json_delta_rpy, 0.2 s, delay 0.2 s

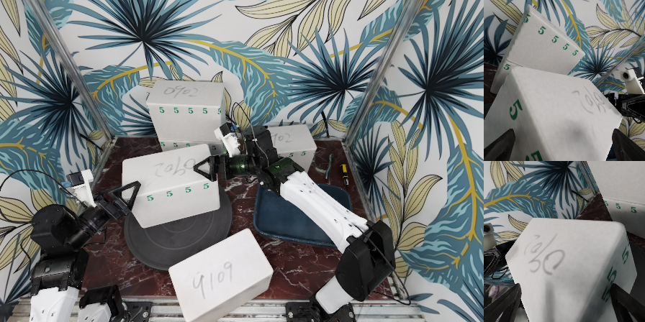R 331 35 315, 27 89 -38, 66 -46 -60, 94. L 256 242 314, 88 -47 -7, -33 -71 63, 94. Camera -109 -55 877, 63 -1 -78, 0 -100 2

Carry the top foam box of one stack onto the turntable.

{"right": {"position": {"x": -2.3, "y": 7.5, "z": -17.8}, "rotation": {"roll": 0.1, "pitch": -0.3, "yaw": 0.3}}, "left": {"position": {"x": 1.3, "y": 7.8, "z": -21.1}, "rotation": {"roll": 0.7, "pitch": -0.3, "yaw": -1.5}}}
